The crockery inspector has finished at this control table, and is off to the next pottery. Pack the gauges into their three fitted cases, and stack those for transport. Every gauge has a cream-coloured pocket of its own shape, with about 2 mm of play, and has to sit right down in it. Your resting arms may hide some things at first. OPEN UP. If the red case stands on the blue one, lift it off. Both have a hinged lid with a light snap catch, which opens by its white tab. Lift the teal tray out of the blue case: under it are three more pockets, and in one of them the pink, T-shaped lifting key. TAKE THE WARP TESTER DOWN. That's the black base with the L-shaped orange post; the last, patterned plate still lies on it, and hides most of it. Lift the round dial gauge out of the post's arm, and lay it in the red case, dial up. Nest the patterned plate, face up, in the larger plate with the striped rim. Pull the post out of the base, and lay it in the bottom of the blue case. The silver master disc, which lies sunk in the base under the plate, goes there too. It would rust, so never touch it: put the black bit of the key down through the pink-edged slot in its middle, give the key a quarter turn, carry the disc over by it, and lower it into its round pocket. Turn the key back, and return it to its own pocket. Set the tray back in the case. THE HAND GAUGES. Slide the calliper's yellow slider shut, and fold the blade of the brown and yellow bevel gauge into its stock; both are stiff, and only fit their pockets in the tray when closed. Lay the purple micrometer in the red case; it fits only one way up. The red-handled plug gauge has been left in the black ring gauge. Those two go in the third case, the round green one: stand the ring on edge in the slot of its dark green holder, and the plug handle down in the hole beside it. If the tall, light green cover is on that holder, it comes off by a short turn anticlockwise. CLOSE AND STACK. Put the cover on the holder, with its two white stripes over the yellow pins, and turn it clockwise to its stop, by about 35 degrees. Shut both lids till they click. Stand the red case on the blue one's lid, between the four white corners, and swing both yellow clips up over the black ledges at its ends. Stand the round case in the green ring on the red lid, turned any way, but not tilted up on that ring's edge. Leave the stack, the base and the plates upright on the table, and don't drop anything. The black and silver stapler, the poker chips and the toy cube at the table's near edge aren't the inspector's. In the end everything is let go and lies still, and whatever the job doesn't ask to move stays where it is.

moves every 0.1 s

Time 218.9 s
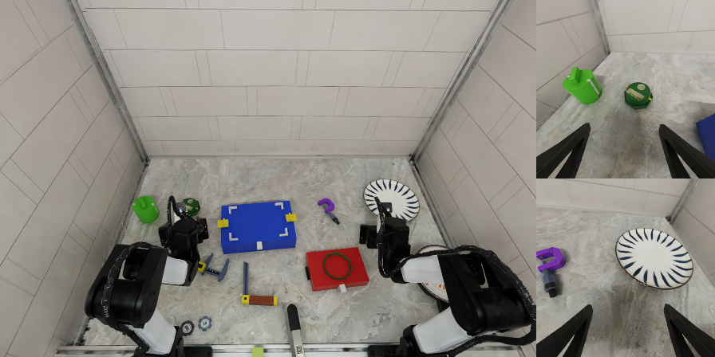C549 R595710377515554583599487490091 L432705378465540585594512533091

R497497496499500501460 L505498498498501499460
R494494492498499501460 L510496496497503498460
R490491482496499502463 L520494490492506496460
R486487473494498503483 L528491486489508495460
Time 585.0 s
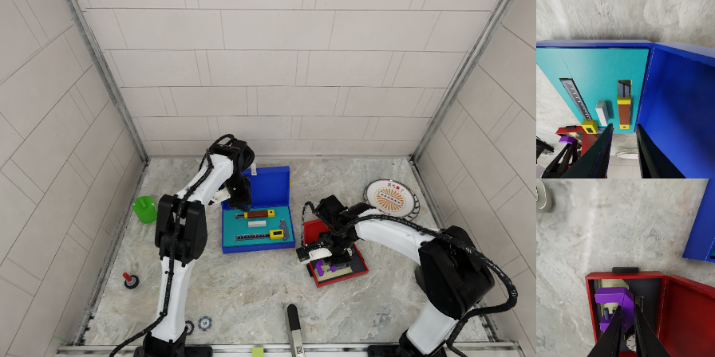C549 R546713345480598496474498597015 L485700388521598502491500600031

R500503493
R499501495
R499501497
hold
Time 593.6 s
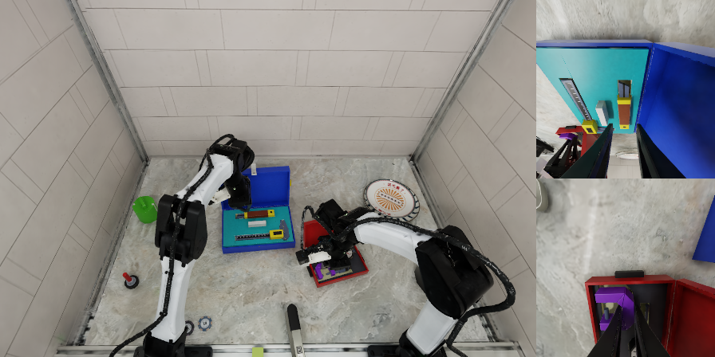C549 R546716344479598496476499597015 L485700388521598502491500600031

R501512497498500499504
R501510498
R500509498498500499490
R501509498
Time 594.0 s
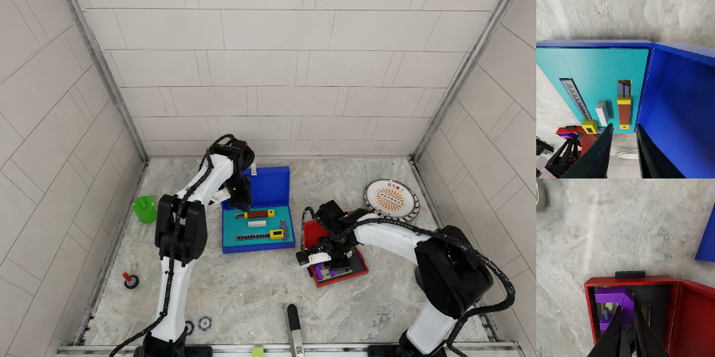C549 R546717344479598496476499597015 L485700388521598502491500600031

R501508498498500499504
R501508497
R501508497498500499490
R501507497
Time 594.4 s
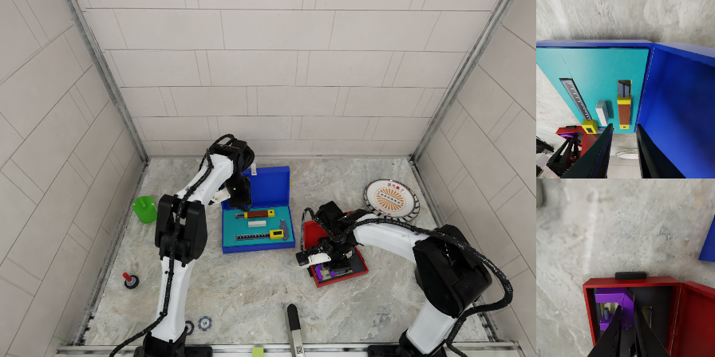C549 R546718343480598495476499597015 L485700388521598502491500600031

R500504498499500499504
hold
R500501499499500500490
hold
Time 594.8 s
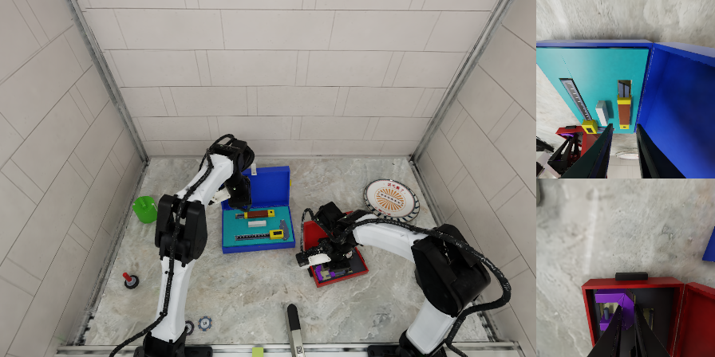C549 R546719343480598495476500597015 L485700388521598502491500600031

R500501499499500500514
R500501499499500500509
R500501499499500500506
hold
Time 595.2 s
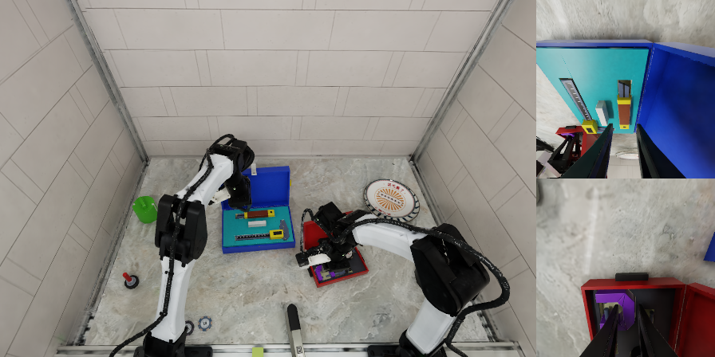C549 R546719343480598495476500597023 L485700388521598502491500600031

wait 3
R503491497499500499500
R506482495497500498500
R508469494497500498500
R508456495497500499500
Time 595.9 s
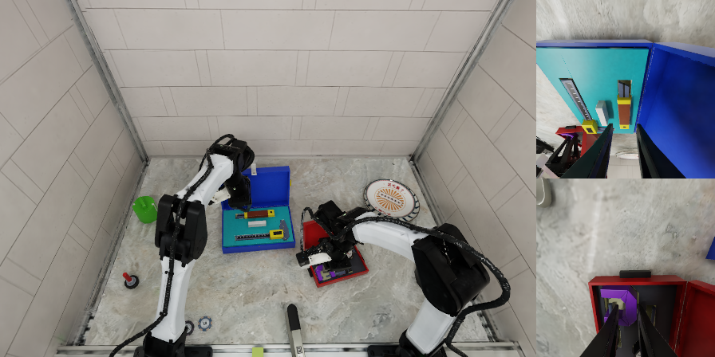C549 R547716342482598491476504597023 L485700388521598502491500600031

R506456501500508500500
R503460509502517501500
R501465514503524502500
R500466518503528502500
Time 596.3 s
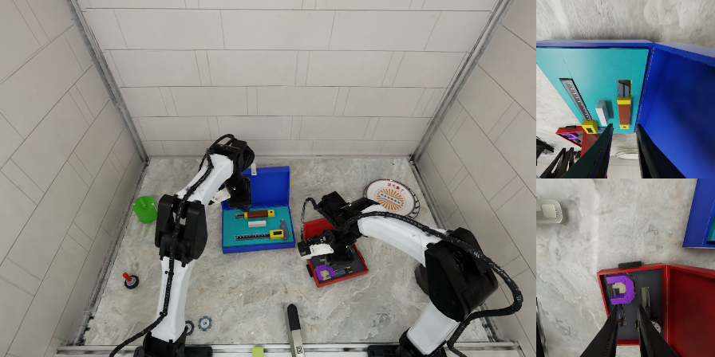C549 R547708344481598492489506599023 L485700388521598502491500600031

R501464520504530502500
R501461522505531502500
R502461522506532501500
R503461522506532501500
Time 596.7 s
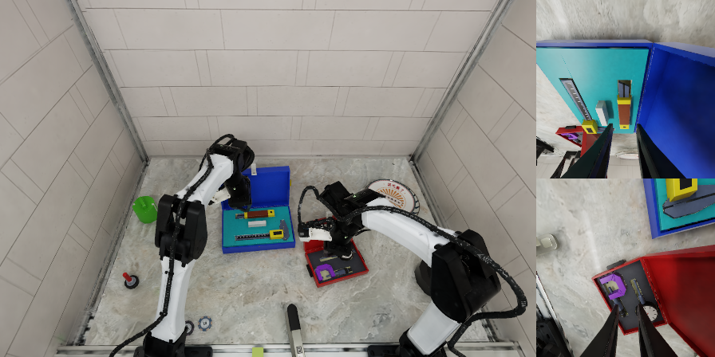C549 R547701348480598498514505599023 L485700388521598502491500600031

R504462523506532500500
R505461524506532500500
R505461525506533500478
R506463525505533500478
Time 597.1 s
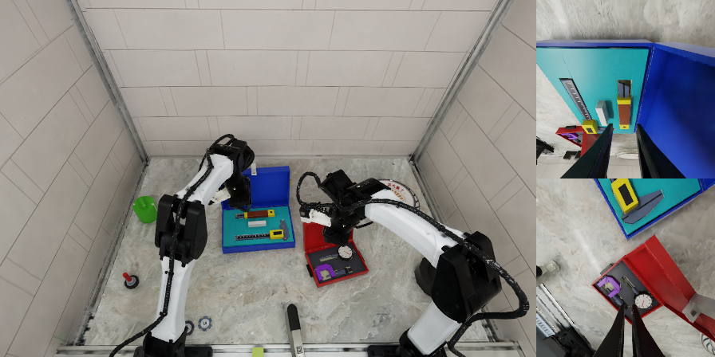C549 R547692354481598506545503589004 L485700388521598502491500600031

R507467525505533500493
R507471526504533500500
R507476528504533500500
R506477529504532500500
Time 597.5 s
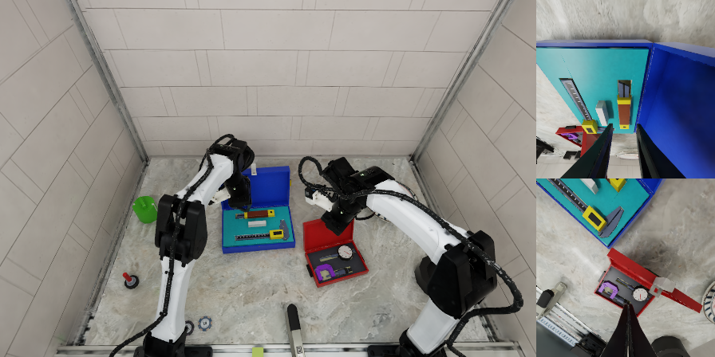C549 R547685360484598512569502572000 L485700388521598502491500600031

R506479532504532500500
R506481533505531500500
R506485525505523500500
R506490523505521500500
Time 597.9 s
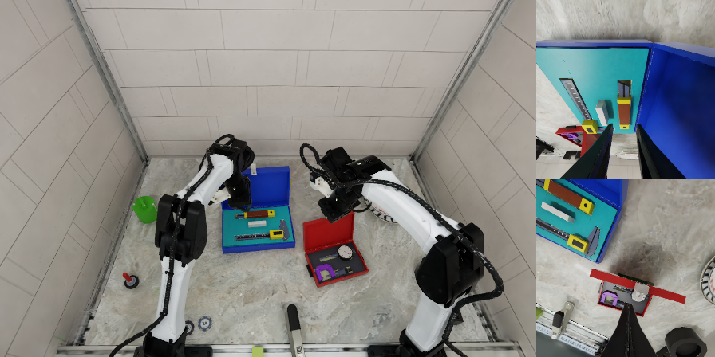C549 R548682367488598516585502553000 L485700388521598502491500600031

R505491522506520500500
R504491525507520500500
R503490522507516501500
R503491521507513501500
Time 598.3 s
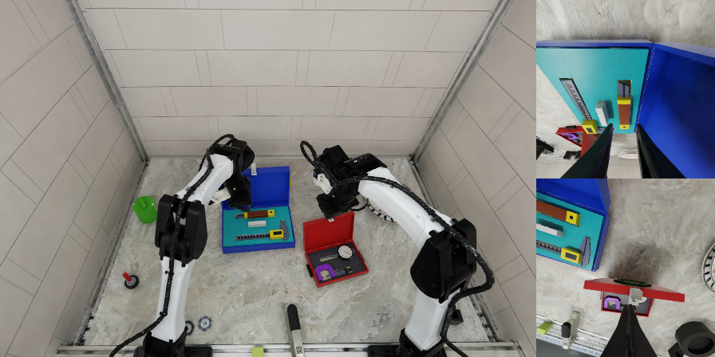C549 R548683370491598517592502539000 L485700388521598502491500600031

R502491521507511501500
R501492522508510501500
R501493522508509501500
R501492522508509501500
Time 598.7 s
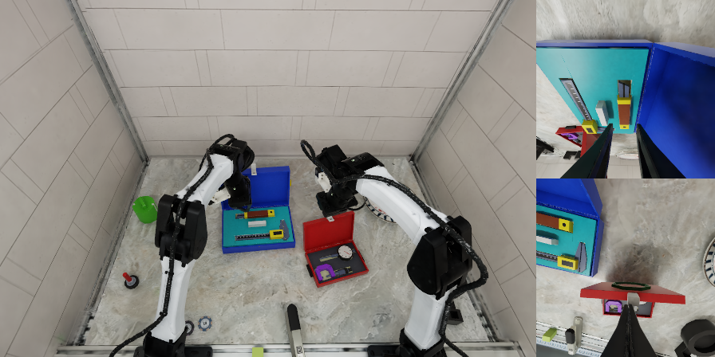C549 R548685372493598517595502532000 L485700388521598502491500600031

R501491521508507501500
R500489520509506501500
R500488517509504501500
R500488517509503501500
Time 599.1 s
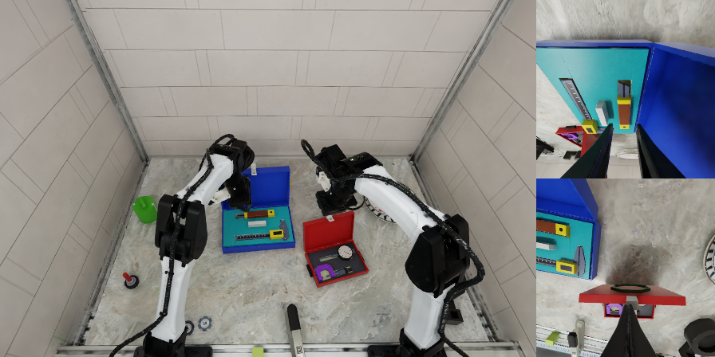C549 R548686373493598517596502529000 L485700388521598502491500600031

R500488517509503500500
R500488517509502500500
R500489515508502501500
R500492509505501501500
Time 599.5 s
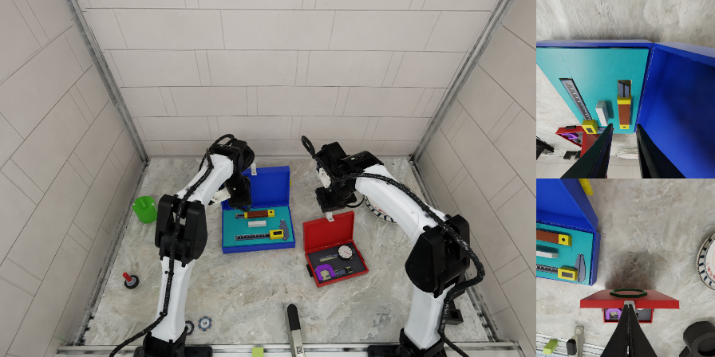C549 R548684377493597523596500527000 L485700388521598502491500600031

R501495504
R500496501
R500496500
R500497499
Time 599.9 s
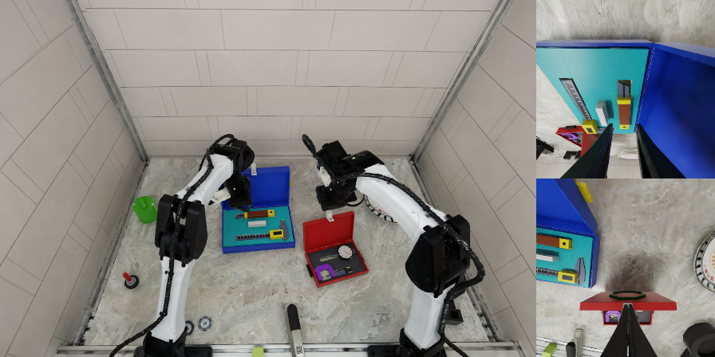C549 R548683378493597525596500527000 L485700388521598502491500600031

R500498499
R500498498
R500498498
R500498498
R500498499
R500499499
R500499499
R500499498
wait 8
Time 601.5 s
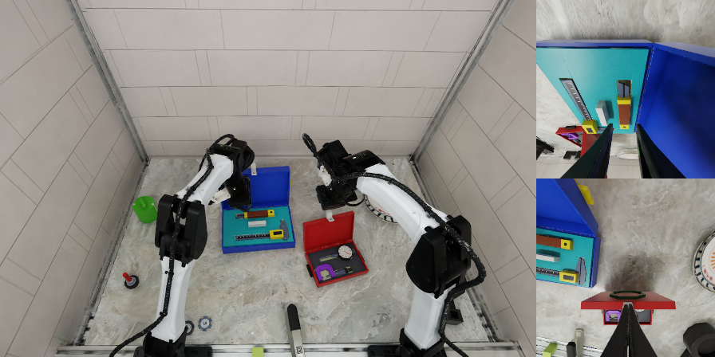C549 R548683378493597525596500527000 L485700388521598502491500600031

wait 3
R498510505501500500500
R495518510502500501500
R497520504
R499517496500500500500
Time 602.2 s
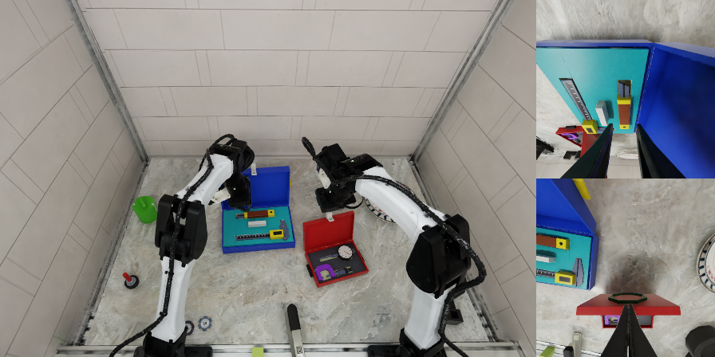C549 R548687378493597525596500527000 L485700388521598502491500600031

R503507481499500500500
R507497470498500500500
R508497470
R507501467497500499500
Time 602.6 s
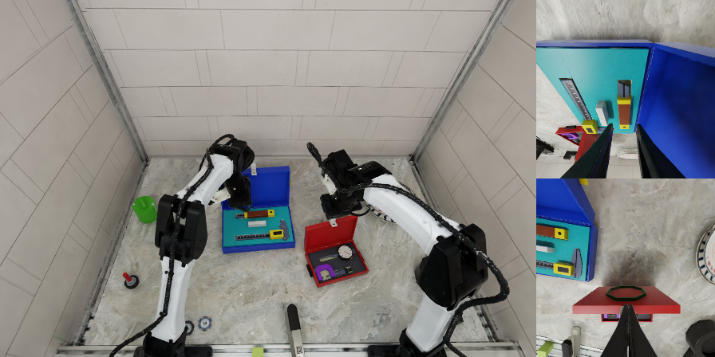C549 R551685371492596526596500526000 L485700388521598502491500600031

R508506463496501498500
R509512456495501498500
R510516454494500498500
R510523456494500498500
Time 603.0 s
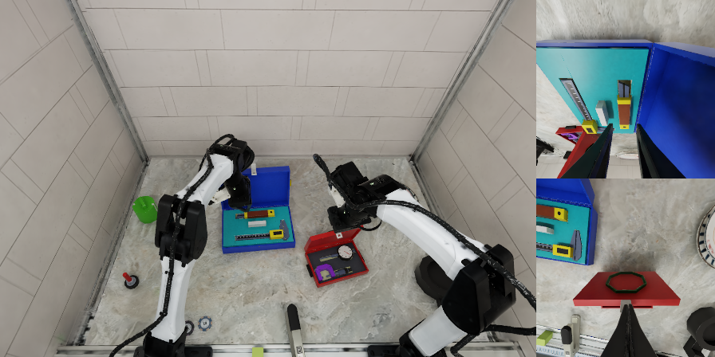C549 R555684359493596526597500526000 L485700388521598502491500600031

R509527458494500498500
R507530463496501499500
R504529469
R502531474500501501500
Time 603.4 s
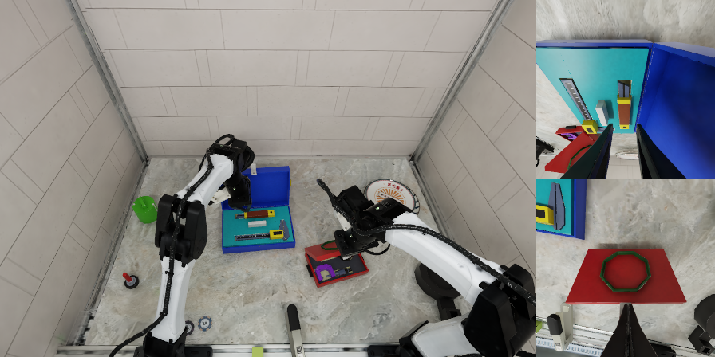C549 R558693345494598521596500526000 L485700388521598502491500600031

R501534478
R500535483499500501500
R499534487
R497523495
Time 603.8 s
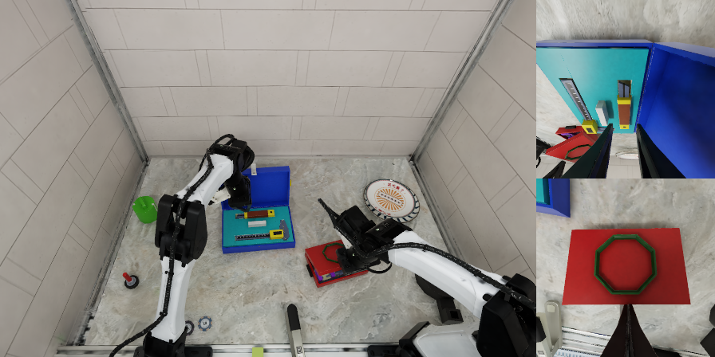C549 R561702337495598519596500526000 L485700388521598502491500600031

R496521496500500501500
R496519497
R497517496
R497518496
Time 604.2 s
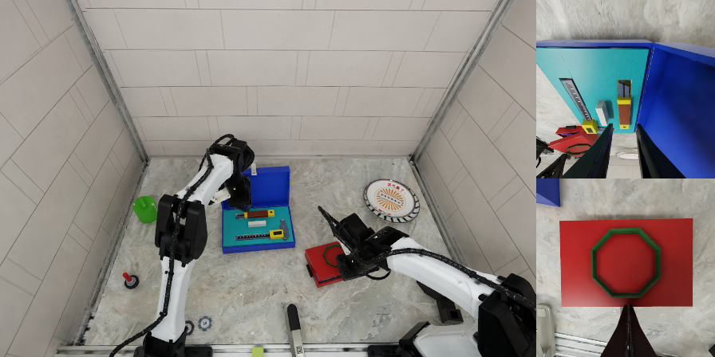C549 R561707336495598519596500526000 L485700388521598502491500600031

R496516498
R497517497499500500500
R497515498
R498514497
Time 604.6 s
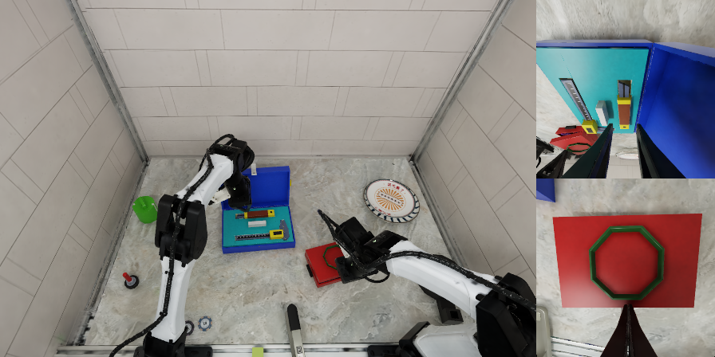C549 R561710335494598520597501526000 L485700388521598502491500600031

R499515496498500499500
R500517494497499498500
R500516494496499498500
R500515495496499498500
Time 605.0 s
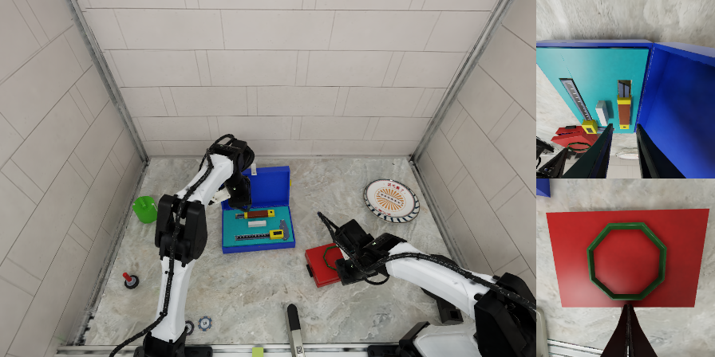C549 R561711335494598519596501526000 L485700388521598502491500600031

R500514495496500498500
R500513496497500498500
R500512496497500498500
R500512496497500498500
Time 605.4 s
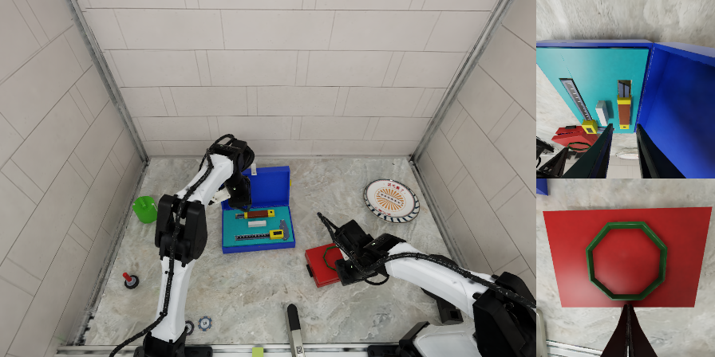C549 R561712335494598519597501526000 L485700388521598502491500600031

R499511496497499498500
R500510496497499498500
R500506497
R500504498
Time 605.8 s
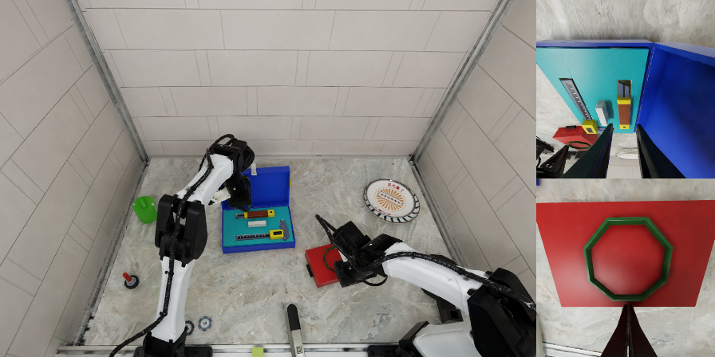C549 R561714334496598517596500527000 L485700388521598502491500600031

R500504498
R503496494498500499500 L500495500504507503500
R506487490496500498500 L500489501507515505500
R504473491498500499500 L498482502511521507514
R501459495500500500500 L498475503514525508514
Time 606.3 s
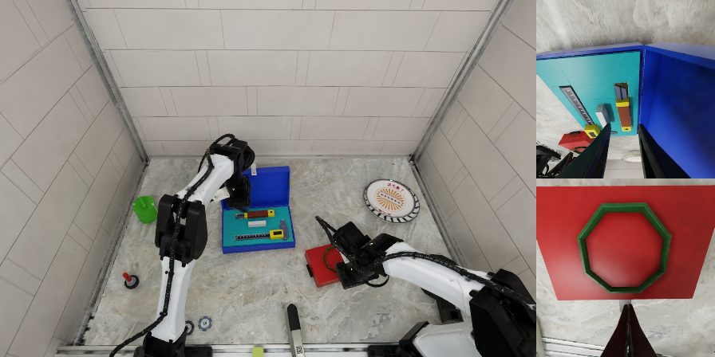C549 R562712332498599515596498527000 L484700388517598503502497600040

R497462501503500502500 L500467503516527509508
R498473502 L500460504518527509500
R502487497 L499457505518527509500
R502491497 L499458506518527510500
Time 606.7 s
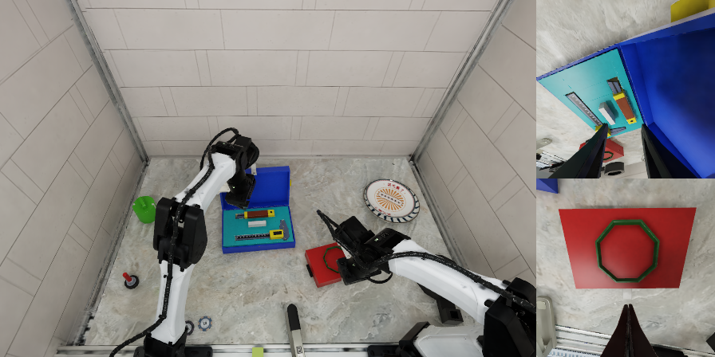C549 R561706332497599516596499527000 L485694389512599511528486595044

R500491500 L498459507517527511500
R499490501 L499459507517527512500
R498490502 L499457508517527512500
R498492503 L499456509517527512500
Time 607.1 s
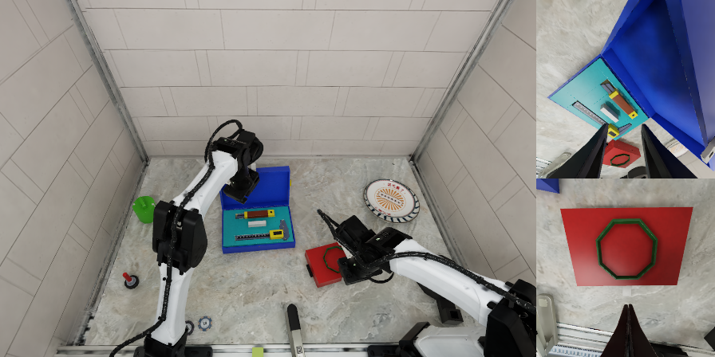C549 R561704332496599516596499527000 L485687390507598519552480583044

R499496502 L499455510517527513500
L499456511517527514500
L500457512517526515500
L501459514517526515500
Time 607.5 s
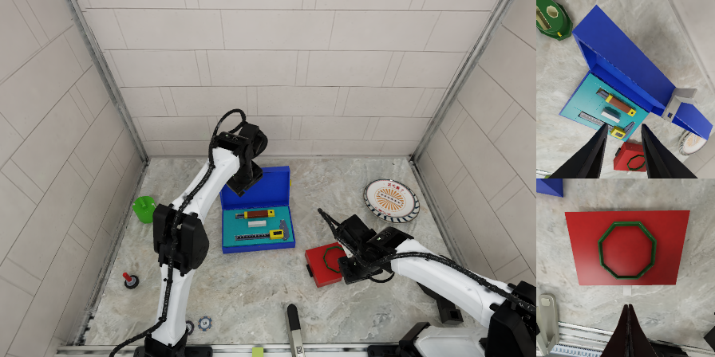C549 R561703332496599517596499527000 L486679393503595530573478565044

L501461517517526516500
L502464520516525517500
L503470525516524518500
L505479529515524518500
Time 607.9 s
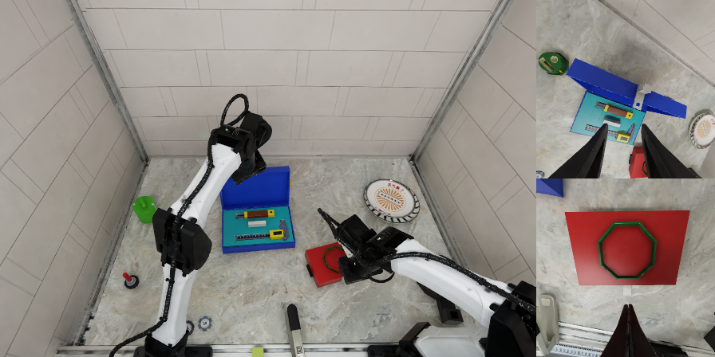C549 R561703332496599517596499527000 L487668398500590543588480542044

L503493522510517515500
L504499523510515514500
L506496525511514513500
L508493527513514512500
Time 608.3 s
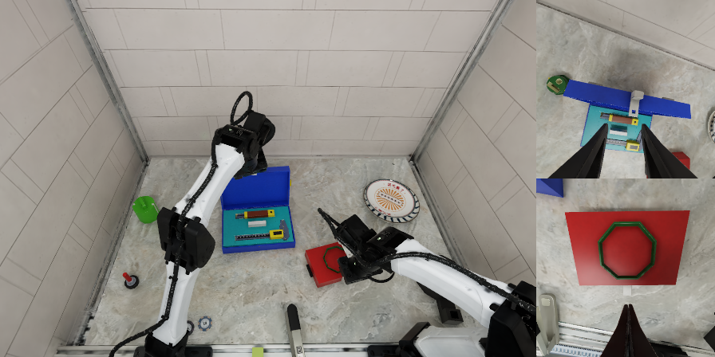C549 R561703332496598517596499527000 L487669401497588547595488529044

L507495525511511510500
L506495523510509508500
L506496520510507507500
L506496520510507506500
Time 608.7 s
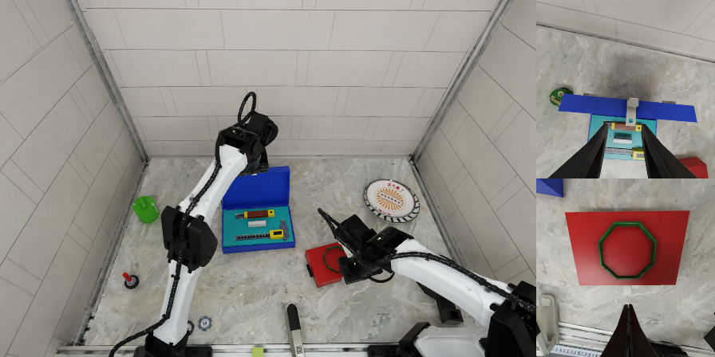C549 R561703332496598517596499527000 L488670405495586551598495518044

L507497519509506506500
L506499517508506506500
L506500516508505506500
L505499515507504504500
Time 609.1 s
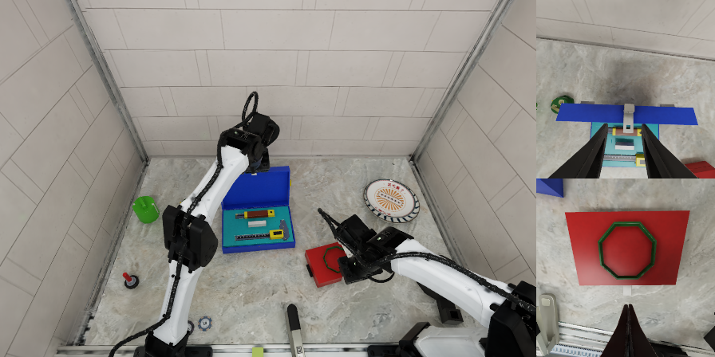C549 R561703332496598517596499527000 L489671408495584554599499512044

L504499512506502503500
L504497511506501502500
L503497511506501502500
L503498510505500502500
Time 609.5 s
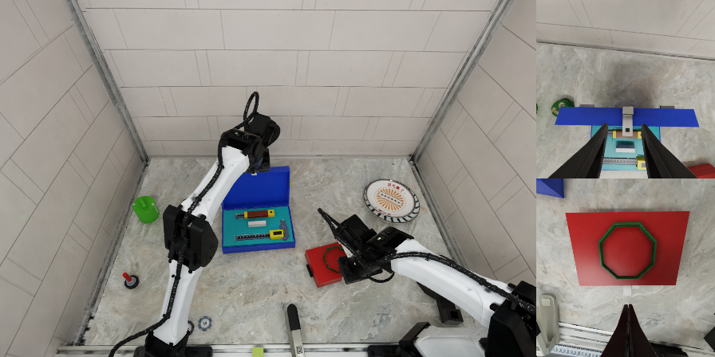C549 R561703332496598517596500527000 L489671409494583556599500511044

L503498508504500501500
L503499506503500501500
L502499504
L500498502
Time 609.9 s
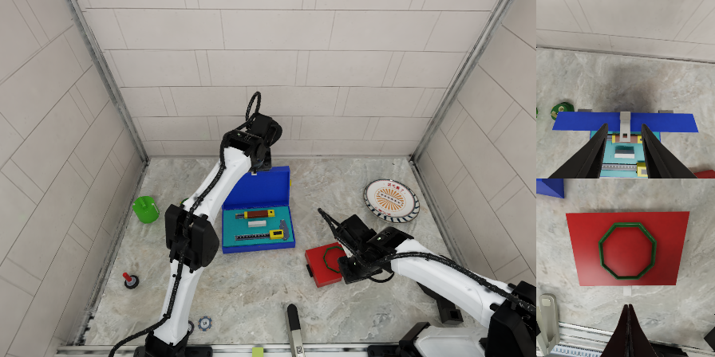C549 R561703332496598517596500527000 L490671410493581558599501511044

hold
hold
hold
hold
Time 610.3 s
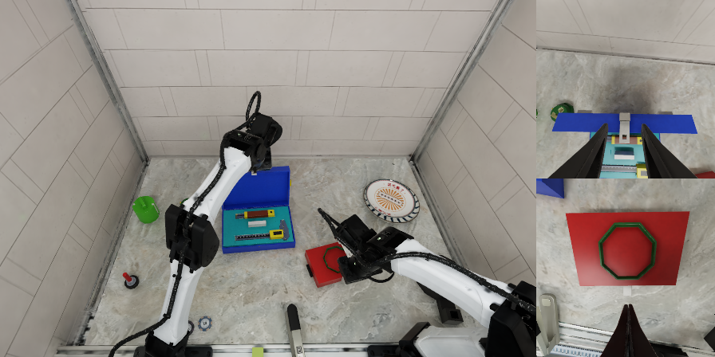C549 R561703332496598517596500527000 L490670411493581559599501511044

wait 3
L500498499
L500498499
L500502505501500499500
L499506510
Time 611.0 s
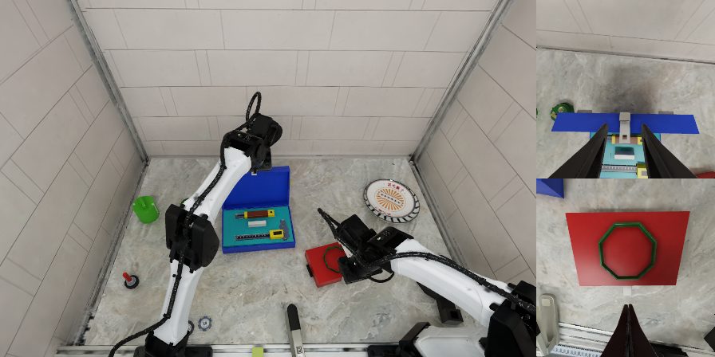C549 R561703332496598517596499527000 L490671411493581559599501511044

L499508513502500498500
L500509512
L500513510
L499514509
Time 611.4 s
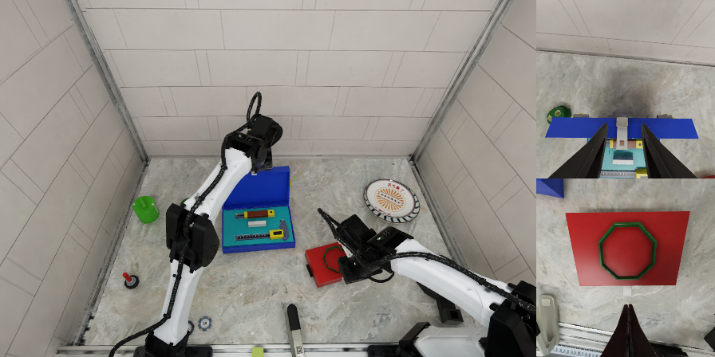C549 R561703332496598517596499527000 L491672412494580560599500510044

L498515509499500500500
L497513509
L497513509
L497513508
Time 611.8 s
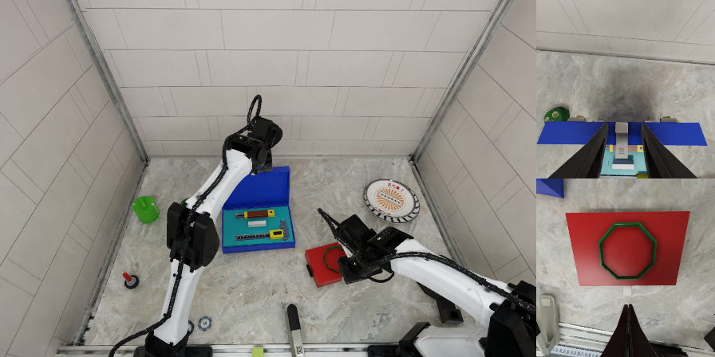C549 R561703332496598517596499527000 L491675413494580560600501510044

L497511507
L498508506
L498505506
L498505505
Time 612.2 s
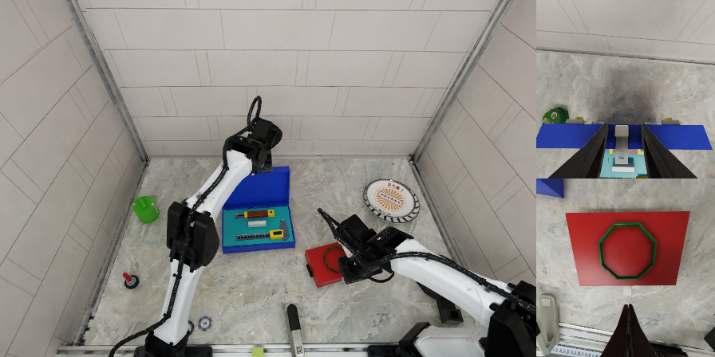C549 R561703332496598517596499527000 L491676414494580560600501510044

L498506505
L498506505
L498506504
L499504503
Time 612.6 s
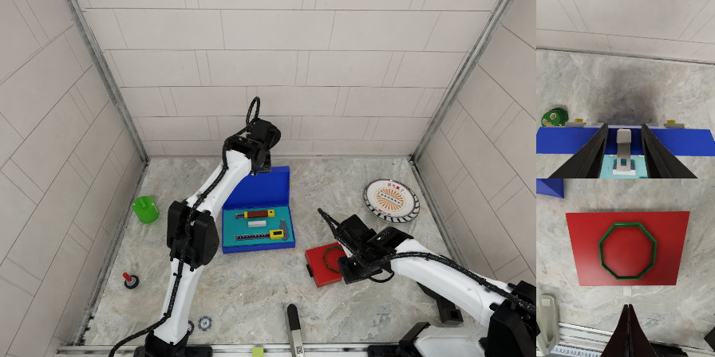C549 R561703332496598517596499527000 L490677415493580559599501510044

hold
L501499500
hold
hold
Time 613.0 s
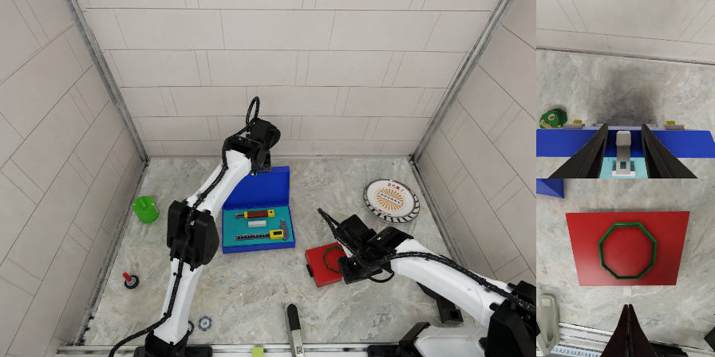C549 R561703332496598517596499527000 L490677415494580559599500510044

hold
L500500499499500500470
L500499499499500500470
L500499499499500500483
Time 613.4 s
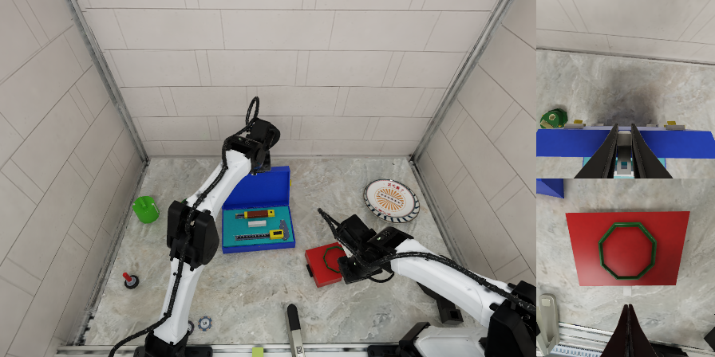C549 R561703332496598517596499527000 L490677415494580559599500510016

hold
hold
hold
L501499484493500500500
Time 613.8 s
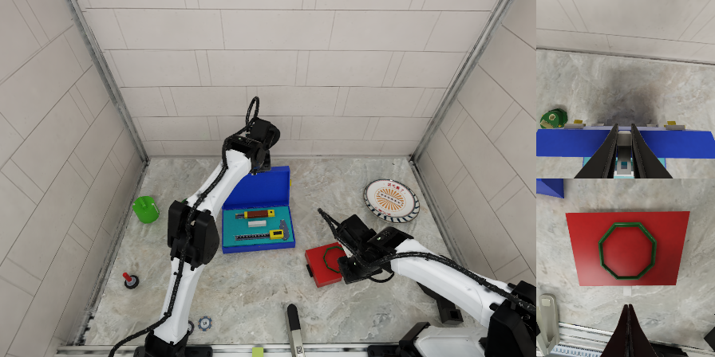C549 R561703332496598517596499527000 L490677415494581559599500510016

L502498468488500500500
L501498456483499500500
L500497447481498500500
L501497439478498499500
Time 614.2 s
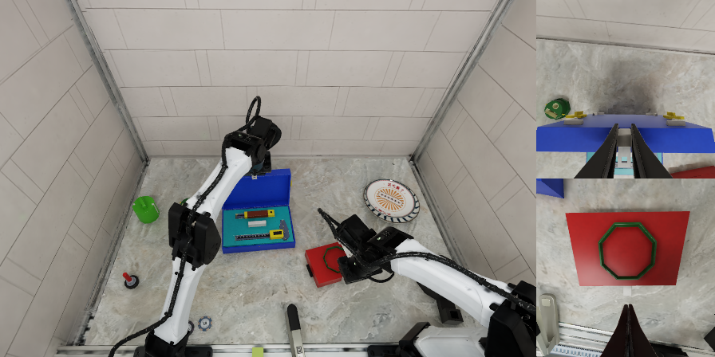C549 R561703332496598517596499527000 L491676409495586551599500510016

L501498443480498499500
L502500437479499499500
L504502432478499498500
L504502442481499498500
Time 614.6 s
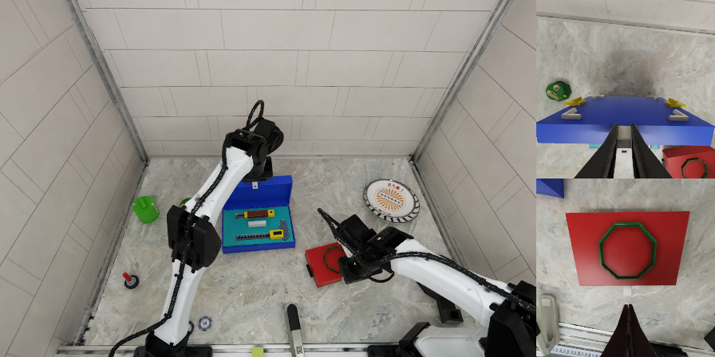C549 R561703332496598517596499527000 L492675397496592540599500511016

L505506440480499498500
L506510440480499497500
L505509448483499498500
L507513445481499497500
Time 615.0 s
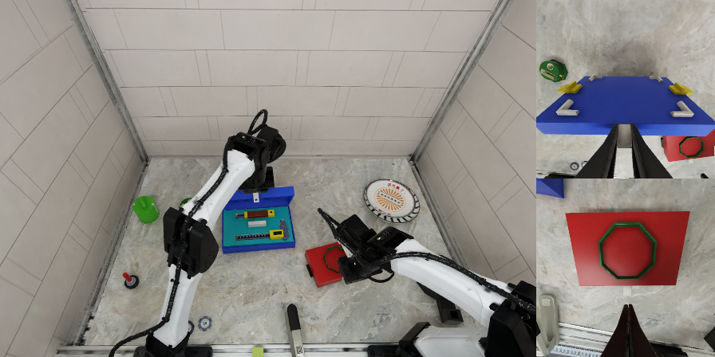C549 R561703332496598517596500527000 L493677387497596529599500511016

L507518445480499496500
L507517450482499497500
L508524449480499497500
L508528452480499496500
